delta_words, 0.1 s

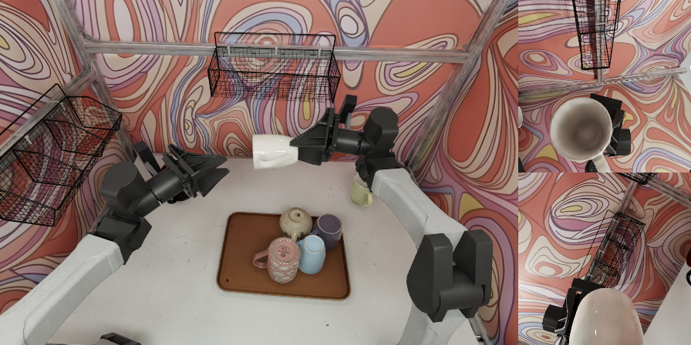R 80 428 484, -98 -5 20, 4 90 42, 63. L -81 414 414, 74 -12 66, -1 -99 -17, 41. Camera 790, 0 72 69, 100 1 0

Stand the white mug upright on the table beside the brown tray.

R right 0 close 40 L right 1 up 1 away 3 tipaway 0 close 1
